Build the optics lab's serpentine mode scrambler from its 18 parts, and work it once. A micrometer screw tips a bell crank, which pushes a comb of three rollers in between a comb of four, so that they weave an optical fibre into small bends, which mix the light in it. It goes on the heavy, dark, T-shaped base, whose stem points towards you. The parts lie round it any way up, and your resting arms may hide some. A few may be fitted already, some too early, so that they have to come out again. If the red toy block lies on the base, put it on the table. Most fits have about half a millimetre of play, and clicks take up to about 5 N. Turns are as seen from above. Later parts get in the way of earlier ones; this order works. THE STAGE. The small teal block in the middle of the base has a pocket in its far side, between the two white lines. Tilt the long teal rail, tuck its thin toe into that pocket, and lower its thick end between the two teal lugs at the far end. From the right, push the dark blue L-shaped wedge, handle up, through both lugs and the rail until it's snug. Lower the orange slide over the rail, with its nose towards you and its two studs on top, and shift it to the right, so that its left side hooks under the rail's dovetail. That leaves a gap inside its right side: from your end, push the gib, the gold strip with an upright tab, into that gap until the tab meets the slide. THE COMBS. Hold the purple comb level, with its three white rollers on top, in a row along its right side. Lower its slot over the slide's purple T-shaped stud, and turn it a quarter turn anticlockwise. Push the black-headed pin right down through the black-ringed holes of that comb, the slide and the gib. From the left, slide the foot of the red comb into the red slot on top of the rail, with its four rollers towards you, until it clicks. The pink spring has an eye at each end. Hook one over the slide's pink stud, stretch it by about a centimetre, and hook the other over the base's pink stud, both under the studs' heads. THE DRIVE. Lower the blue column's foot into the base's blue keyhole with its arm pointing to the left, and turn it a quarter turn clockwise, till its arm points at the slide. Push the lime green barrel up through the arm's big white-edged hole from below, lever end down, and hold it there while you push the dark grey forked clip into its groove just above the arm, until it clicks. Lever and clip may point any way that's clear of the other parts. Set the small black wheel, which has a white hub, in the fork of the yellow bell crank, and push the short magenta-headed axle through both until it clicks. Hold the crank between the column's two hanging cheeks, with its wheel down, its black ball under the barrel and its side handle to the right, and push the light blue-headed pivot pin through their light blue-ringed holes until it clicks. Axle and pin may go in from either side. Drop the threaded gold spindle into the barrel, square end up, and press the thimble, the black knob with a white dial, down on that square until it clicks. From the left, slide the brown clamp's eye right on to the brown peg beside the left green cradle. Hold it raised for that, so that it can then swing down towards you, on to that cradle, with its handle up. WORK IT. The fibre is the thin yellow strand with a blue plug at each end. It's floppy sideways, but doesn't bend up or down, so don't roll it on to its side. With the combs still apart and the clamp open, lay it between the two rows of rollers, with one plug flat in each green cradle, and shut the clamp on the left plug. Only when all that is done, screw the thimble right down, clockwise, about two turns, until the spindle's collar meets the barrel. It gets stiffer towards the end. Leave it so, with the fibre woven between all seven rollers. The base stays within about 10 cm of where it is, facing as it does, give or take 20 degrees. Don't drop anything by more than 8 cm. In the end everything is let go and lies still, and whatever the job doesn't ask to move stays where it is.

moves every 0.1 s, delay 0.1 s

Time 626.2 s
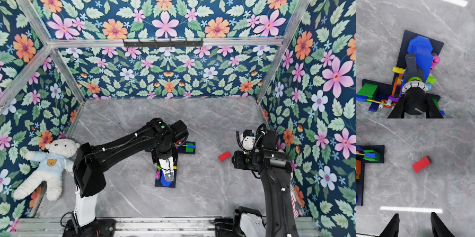C551 R557675338481587546598521500043 L483688340499600499402499479027

hold
L500500499500500500526
L500500499500500500526
L501500499500499500518
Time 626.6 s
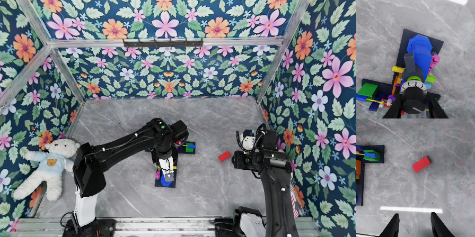C551 R557675338481587546598521500043 L483688341499600500402499479051

L501500498
L501500498
hold
hold
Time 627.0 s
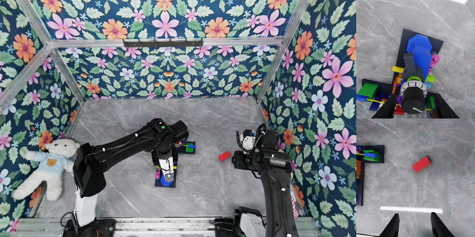C551 R557675338481587546598521500043 L483688340498600500402498480052

L501499499
L501499499499476499500
L501499499499454499500
L501499499500436499500
L501499499500427499500
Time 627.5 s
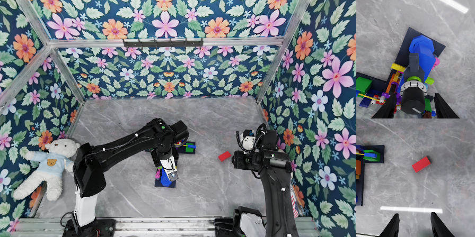C551 R557675338481587546598521500043 L483688340498600500413499451052

L501499499500422499500
L501499500500420499500
L501498500500419499500
L501498500500418499500
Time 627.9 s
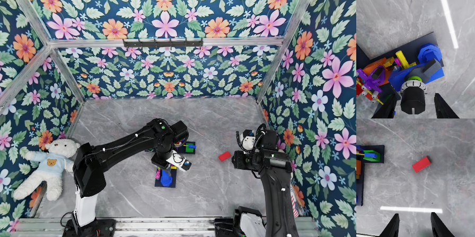C551 R557675338481587546598521500043 L483688340498600500470499405052

L501498500500418499500
L501498500500417499500
L501498500500417499500
L501498501500417499500
